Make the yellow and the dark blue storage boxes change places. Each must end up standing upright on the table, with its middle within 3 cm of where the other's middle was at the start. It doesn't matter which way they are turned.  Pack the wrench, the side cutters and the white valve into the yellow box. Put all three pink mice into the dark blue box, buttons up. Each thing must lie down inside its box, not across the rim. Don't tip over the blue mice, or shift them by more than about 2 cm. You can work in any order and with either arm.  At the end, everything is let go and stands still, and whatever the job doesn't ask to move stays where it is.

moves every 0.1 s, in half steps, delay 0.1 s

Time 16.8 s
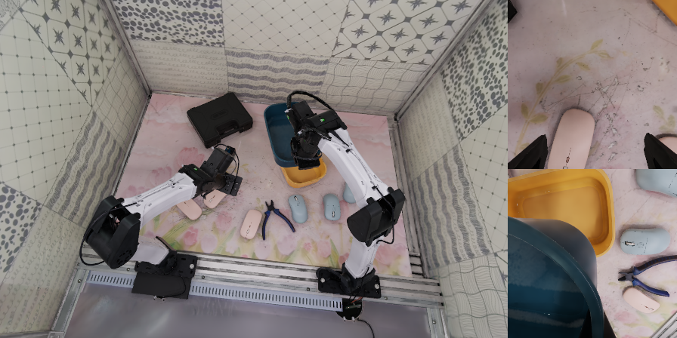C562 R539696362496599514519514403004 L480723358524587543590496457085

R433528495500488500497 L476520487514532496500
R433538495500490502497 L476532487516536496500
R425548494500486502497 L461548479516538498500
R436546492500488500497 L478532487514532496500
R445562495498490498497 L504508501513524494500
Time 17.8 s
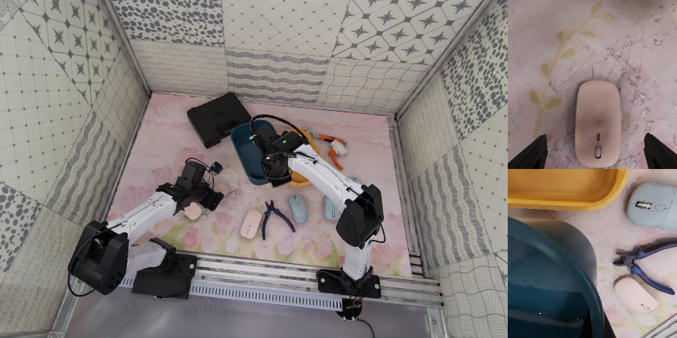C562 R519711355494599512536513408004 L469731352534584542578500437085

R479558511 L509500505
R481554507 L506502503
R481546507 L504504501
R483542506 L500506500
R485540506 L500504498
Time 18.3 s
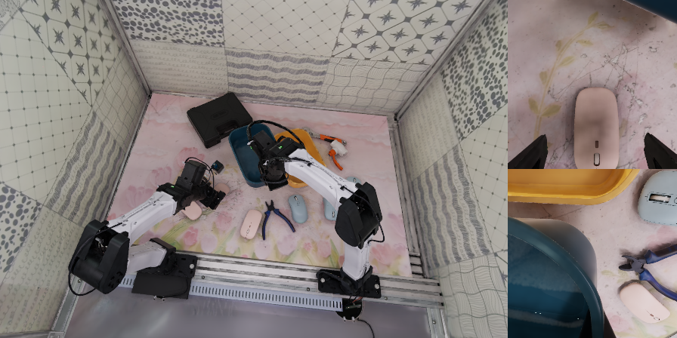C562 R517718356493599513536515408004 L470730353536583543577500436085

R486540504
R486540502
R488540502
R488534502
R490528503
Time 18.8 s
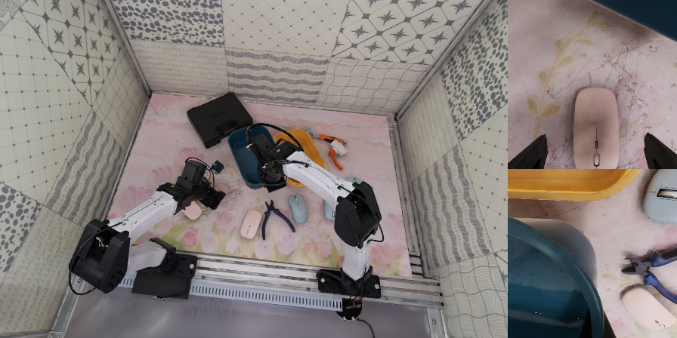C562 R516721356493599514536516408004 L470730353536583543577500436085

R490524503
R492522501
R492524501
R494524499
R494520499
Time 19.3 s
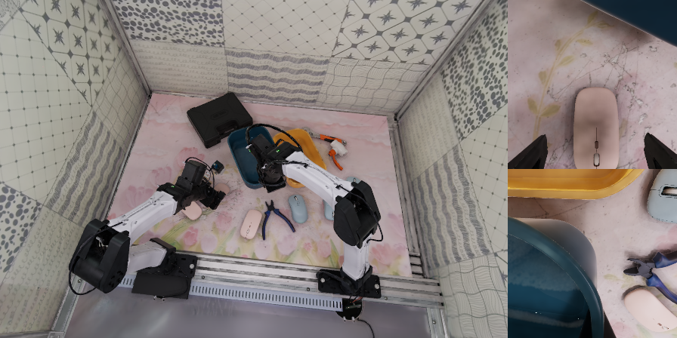C562 R516723356493599514536516408004 L470730353536583543577500436085

R496510501
hold
hold
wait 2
R498518502 L500528500
R497540504 L503554504
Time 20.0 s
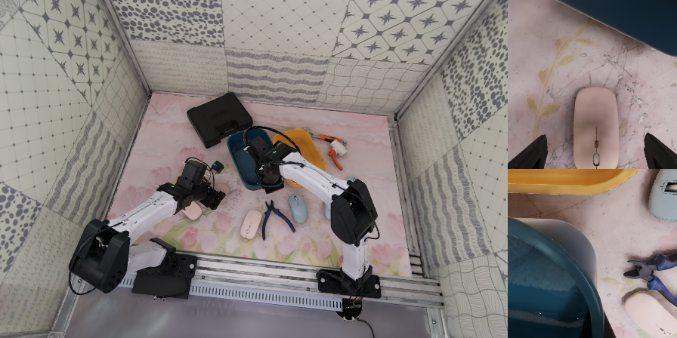C562 R515725356494599513536514408004 L470731353536583543577500436085

R497554504 L504566503
R499560504500498500497 L508556513506498497500
R497550504 L511528523513498494500
R495538507 L514512528515498492500
R495528509 L512498527515498492500
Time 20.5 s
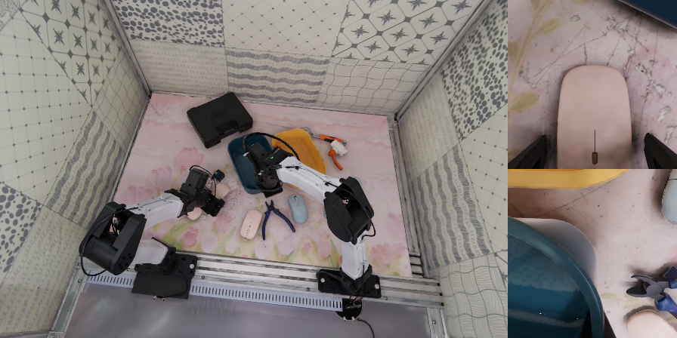C562 R515734356494599512536514408004 L469744350534586538577498436085

R497526506 L511492523511498494500
R499518504 L508490517509498495500
R500512502 L506492513508498497500
R502506500 L503494510506498497500
R504506497 L503496508
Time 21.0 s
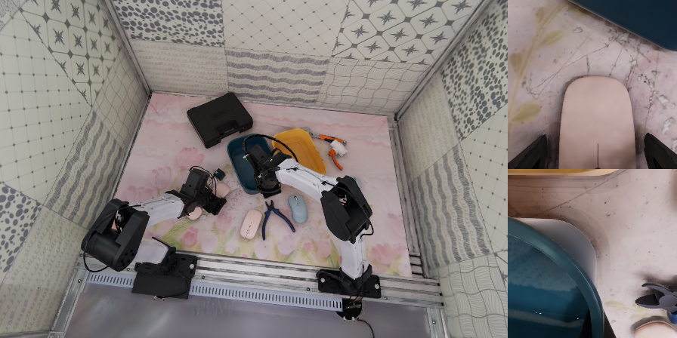C562 R514737357493599514535516408004 L470744353535584542577499436085

R504506497 L503498506
R504504497 L501498504
R504504497498498498528 L500500502500500500460
R504504497498498498528 L500500500500500500460
R504504497498498498520 L500500500500500500460
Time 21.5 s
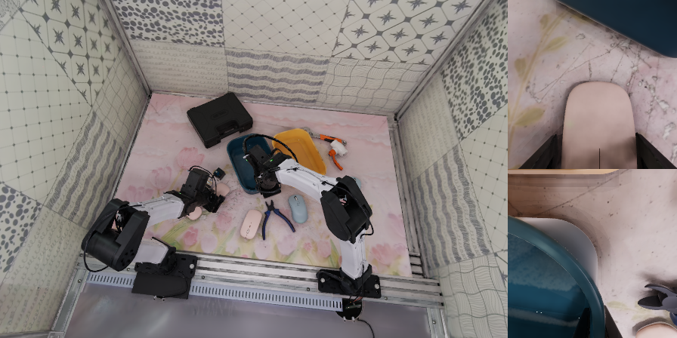C562 R514737358492599515536517408021 L470744353536583544577500437061

R505504495 L500500500500500500460
R505504495 L500500500500500500460
R505504495 L500500498500500500460
R503504496
R503472494 L500480500
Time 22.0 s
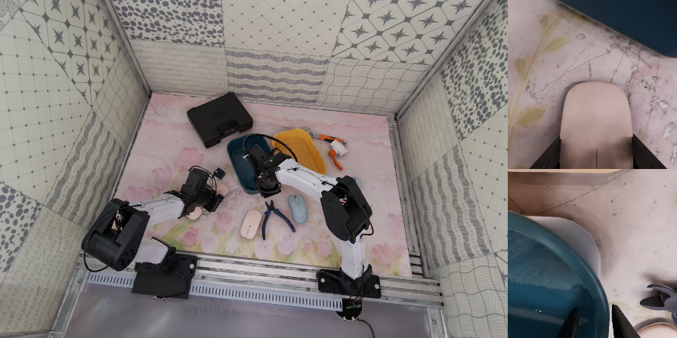C562 R514737358492598515536517408031 L470744353536583544578500437056

R503440496 L500462500
R500410500 L500448500
R495388505 L503436506
R498382500 L505434507
R514366500 L503426504
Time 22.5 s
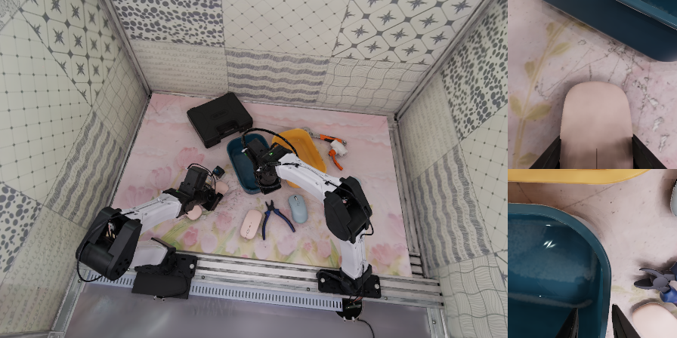C562 R513729358494599513537515408031 L470738353536583544578500437056

R527352504502498500500 L502416500
R548370514 L503414504500502500490
R572402523502496498500 L504420503498504500490
R586436523499496496500 L504434499496506503490
R585454529501492496513 L506438499496508503490
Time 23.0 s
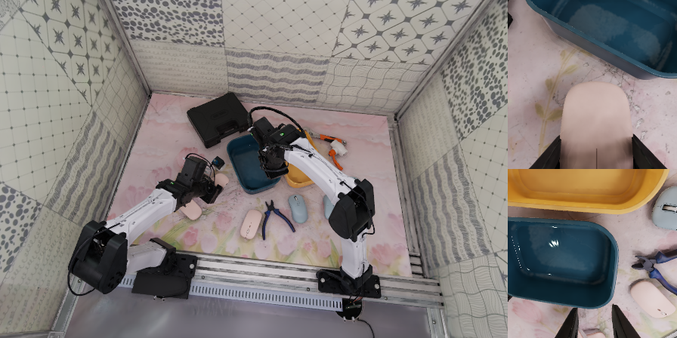C562 R519710363494599514537515408031 L471725355536582544577500437056

R576458536506490501513 L510436501498512502490
R572462541508488503507 L512432502500514500490
R571468545511488505511 L523440509500518500490
R569474545511488505511 L532454514498520500490
R567478545511488505506 L539464519496522501490
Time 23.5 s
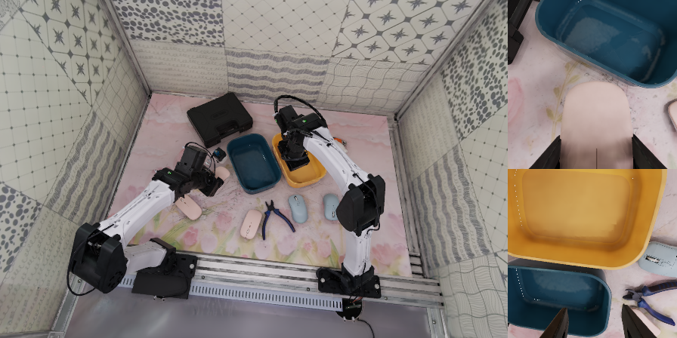C562 R537710372499599512540512409051 L473715357536583542575501434056

R565484546511488505511 L543470522498524498490
R563490548511488505511 L546468526500524498490
R563496550511488505506 L548466528502524498490
R562500552510488503511 L550472530501524496490
R562508554508488503511 L550480530501526496490
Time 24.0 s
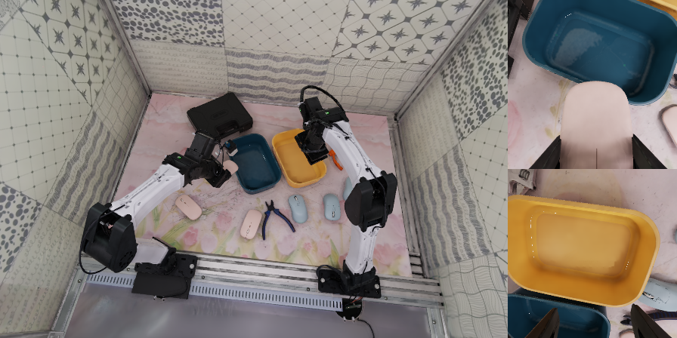C562 R552710380499599515543514411067 L480713363539585536568500426056

R562514556506488501506 L550488530501526496490
R563514560508488501511 L552490529501526496490
R561506564510488503511 L555488531503526494490
R561500564512488502506 L555486535505526493490
R561500566512488502508 L555486537505526491490
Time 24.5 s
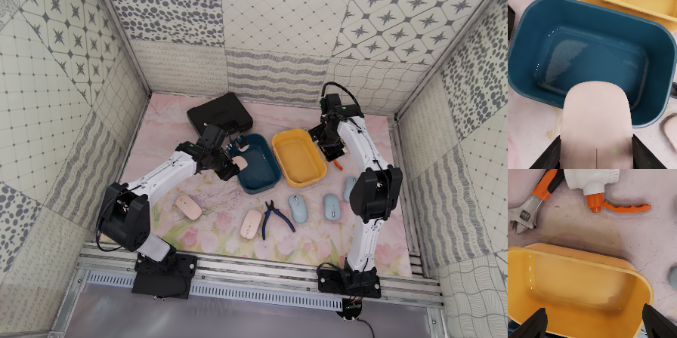C562 R568715389500599515547513413086 L487715369542586529559499419056

R563506564512488502508 L558488539507526491490
R563508562510488503500 L558488539507526491490
R561514560510488503500 L557492535507526491490
R559518561510490501500 L555496533507524489490
R554520555510490501500 L550498530507522489490
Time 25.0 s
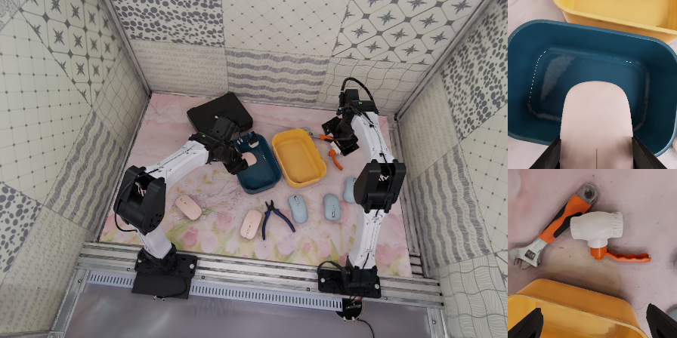C562 R583720398501599516551513415093 L495718376545586524549499413056

R536512546510492503500 L539492523507520491490
R525512539510494503500 L537488521507518491490
R515512534510494503500 L535486521507516489490
R511514535513496504500 L535488519505514489490
R510514533511496505500 L533490518505514491490
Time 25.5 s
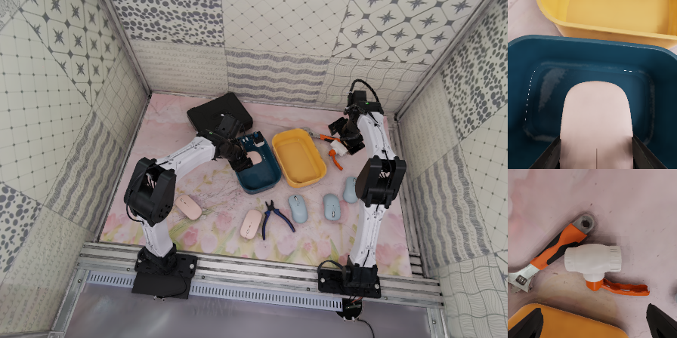C562 R590726403501599516554513417093 L500722379548585521543499410056

R512512529511498505500 L530486514505514491490
R509514523508498503500 L528484512505512491490
R507512523508500503500 L526482513505512491490
R505514522506500503500 L526484513505512491490
R507516519506500503500 L526484513505510491490
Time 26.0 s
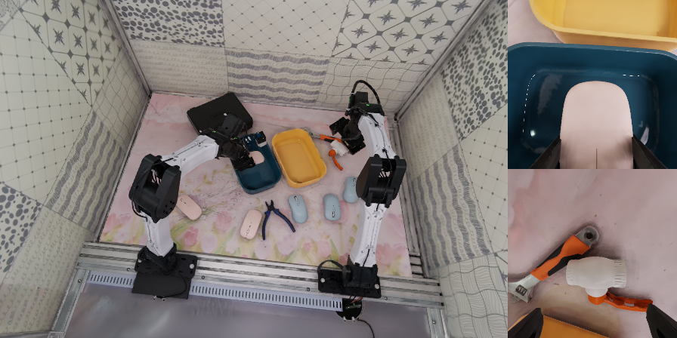C562 R592729405501598518555515418093 L502724381549585520540499408056

R509516519506500503500 L524486511505510491490
R506508517506500503500 L521482509503510492490
R502502516506500503500 L521480507503510492490
R500500514505500505500 L519478507503508492490
R500500514505500505500 L517480504503508492490
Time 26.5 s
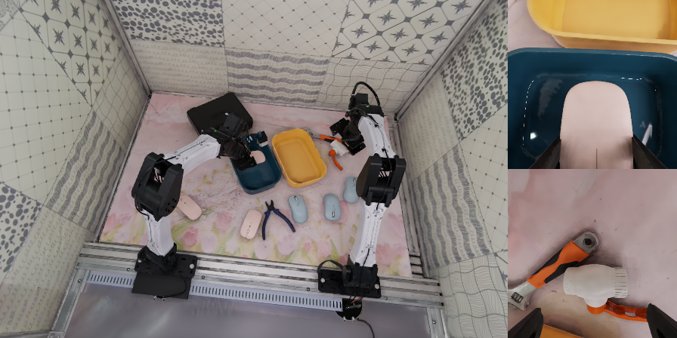C562 R593731406501598518555514418093 L503724382549585520538499408056

R500498514507500505500 L517480504503508492490
R500494514506500503500 L515484504503506494490
R500490514506500503500 L508490503501504496490
R497492510 L504496499
R499492510
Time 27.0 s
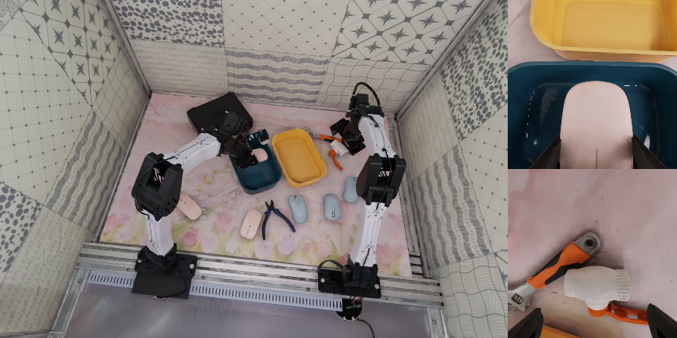C562 R593732407500598519555516418093 L505722382553583519536499407056

R501496506
hold
hold
hold
hold
hold
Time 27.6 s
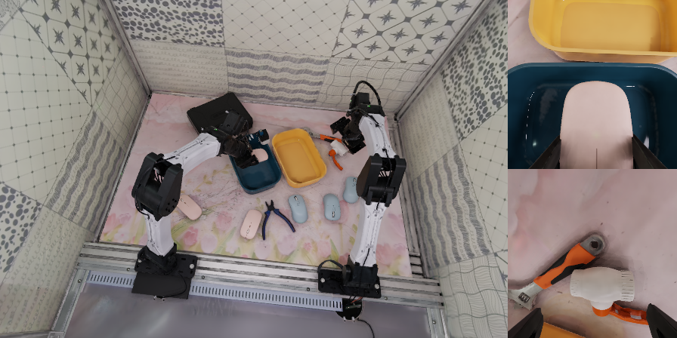C562 R593731408499598520555518418093 L505722382553583519535499406056

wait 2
R500524500 L499532504
R502548500 L499560508
R502550498 L499560508
R501554494 L495574505
R502548500 L495576509502502500490
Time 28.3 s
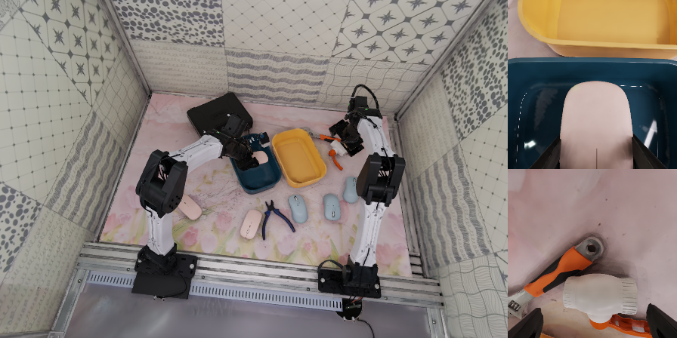C562 R593736408499598520555517418093 L506729383553583518535498406056

R502546500 L495570511
R502540500 L497566508
R500528500 L495548507
R499520496 L495534507
R499514494 L495520505
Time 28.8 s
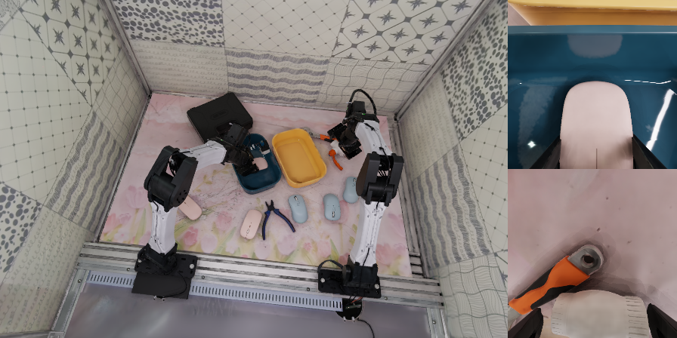C562 R594742409499598521555518418093 L506741383552583517534499406056

R499514490 L492514501
R499512490 L490512499
R499512490 L490512497
R499508492 L487514496
R499504494 L487514496
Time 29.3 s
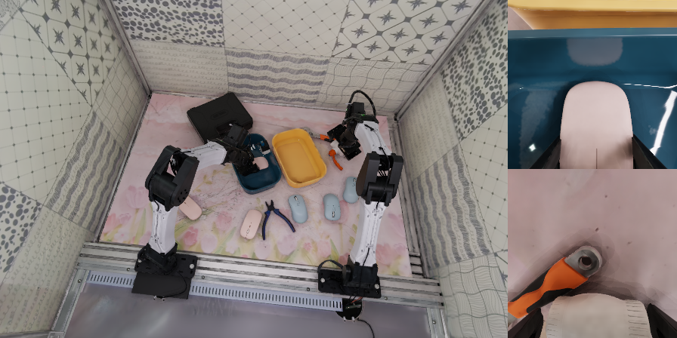C562 R594743408499598521555518418093 L507741384553582519533500406056

R499502496500500498460 L489512495496500501514
R500500498500500498460 L494506499498500500508
R500494502502500498460 L498502500500500500507
R500494502502500498460
R500494502502500498460 L498504498
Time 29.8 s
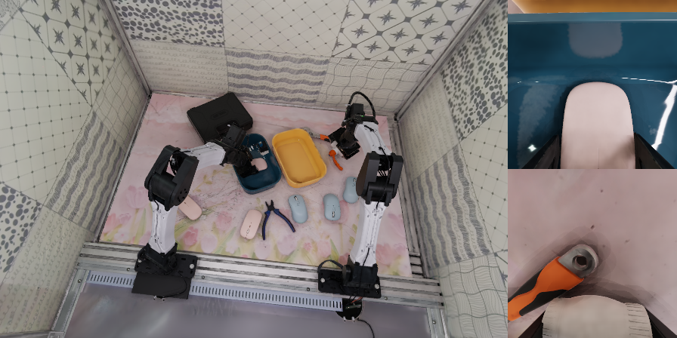C562 R594744408499598520555517418073 L506742384554582518534499406064

R500494502502500498460 L497504496
R502494502 L497504496
R500470502 L497470496
R500448502 L499434494
R496418501 L500390484498498500500
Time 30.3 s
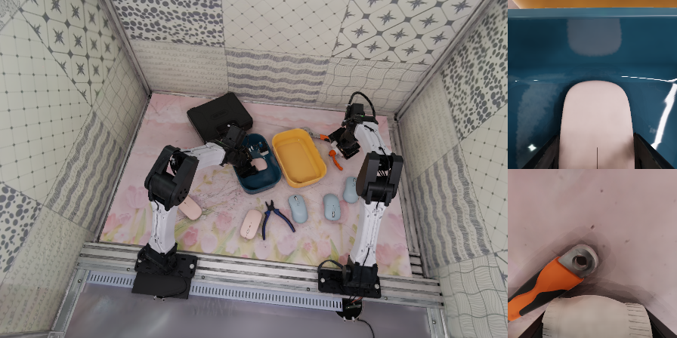C562 R594744407499598520555517418073 L505743383553583517533498406064

R493390505 L503344479502496500500
R491406507 L504358485506496497500
R480400501506502501490 L501372460497484504500
R469398492 L496400426482472515500
R457386494508506503490 L491428404474464520500
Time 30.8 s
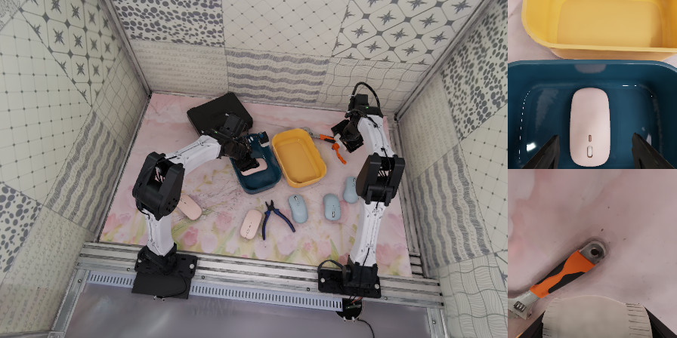C562 R594733409501598520555516418073 L506724380553583518536497407064

R449382499514508502490 L489438401476460519500
R455402494512508502490 L481454422482462517500
R449406493515510504490 L475478423482458519500
R441404498519512504490 L473496417481456523500
R448410501519512504490 L474500427485462520500
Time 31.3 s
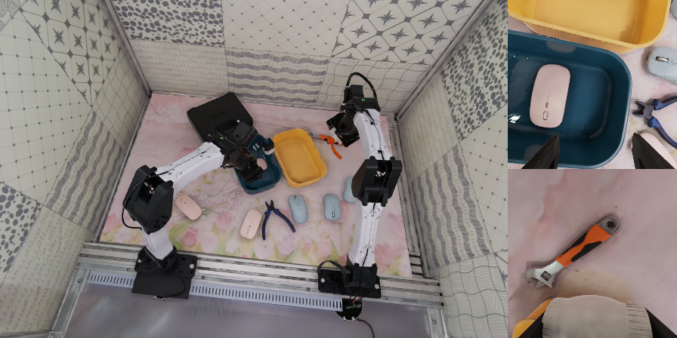C562 R585721408501597523553519418073 L507717363542590514552489415064

R434420501519512506490 L478494426489460520500
R426430502517514506490 L476490427491454519500
R438438502515514506490 L476488439492458517500
R434448503515514506490 L477490433492458517500
R432454503515516506490 L475496431493454519500
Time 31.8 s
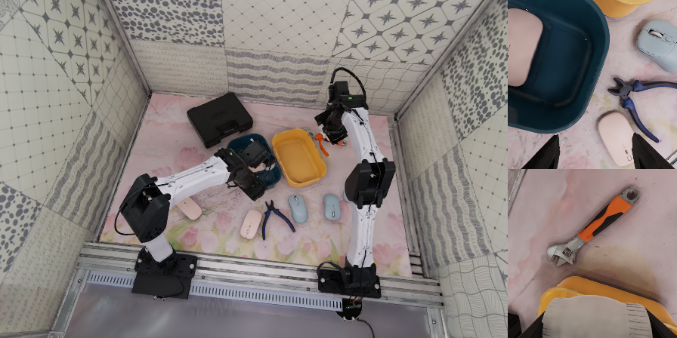C562 R572715408501596527550523417073 L507719347529595510567487427064

R444458506515514504490 L472496439496460519500
R442472506513514504490 L475502433496460519500
R446484507509514505490 L473506435498458518500
R455494508506514503490 L472508439498458518500
R465506507504512503490 L475514453500462516500
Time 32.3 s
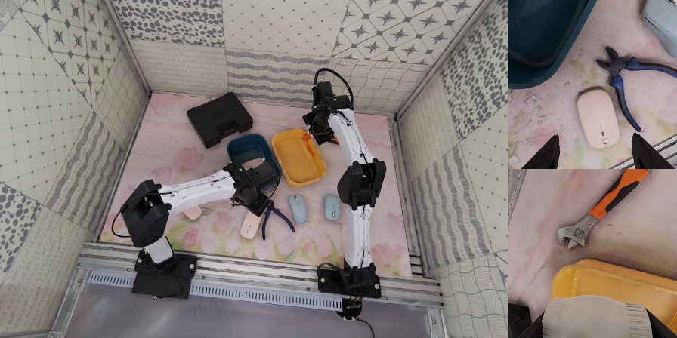C562 R561715407501596529546525415073 L506723334517598508581491442064

R477518509502512502490 L476516473504464514500
R487526510500510502490 L476518483506470511500
R491532507498508500490 L480518489506476511500
R491534505498506500490 L485514494507480509500
R489530506498506500490 L490512497507484509500
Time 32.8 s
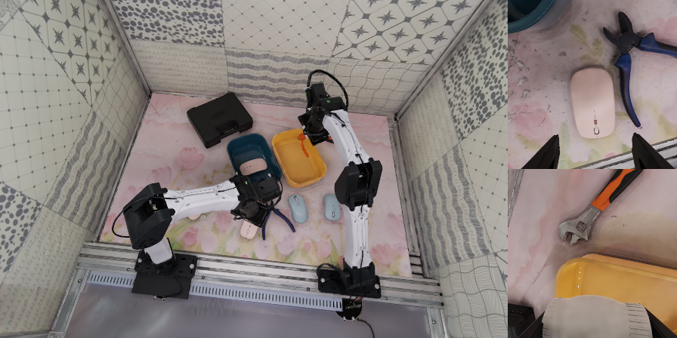C562 R557717407502595530542526413073 L504727327510599507589495455064

R487526506 L488514498507486509500
R487522506 L488514498505486509500
R487522506 L485514496506488511500
R488520504498504500490 L488512498507488509500
R491512505 L486508500507492509500
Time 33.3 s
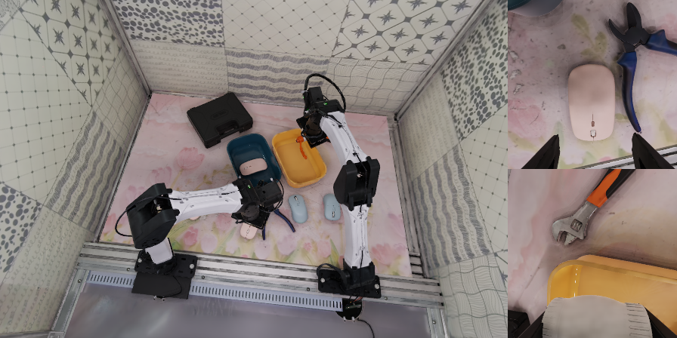C562 R557721407502596528541525412073 L504730325507599507592496460064

R491508505 L486502502507494509500
R493504507 L487500506507494507500
R493498507 L487498506507496507500
R493498505 L487498506507496507500
R494498503 L487498506507496507500
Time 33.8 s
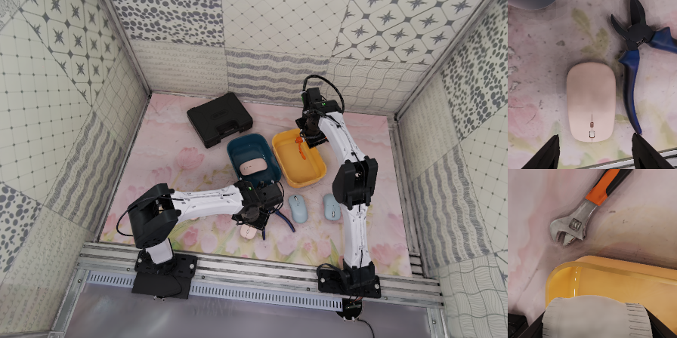C562 R556722408503596528540525412073 L504731325507599507592497462064

L488498504507496507500
L490498503505498505500
L492498501
L494498501
L496498499
